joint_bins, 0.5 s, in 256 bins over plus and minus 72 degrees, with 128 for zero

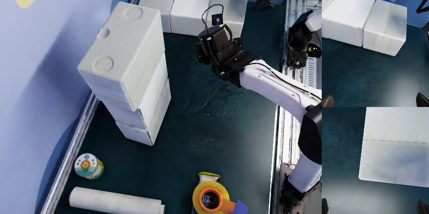R joints -25 54 53 -62 -20 -23, 215 -344 188, 50 14 -85, 7 -99 -12, 95. L joints -40 104 84 -20 34 15, 316 -90 223, 11 -84 -54, -96 -22 15, 95. Camera 304 477 896, 19 -40 -90, -96 -25 -10

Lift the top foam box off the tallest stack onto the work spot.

160 150 161 137 120 162 254 163 107 128 113 148 115 253
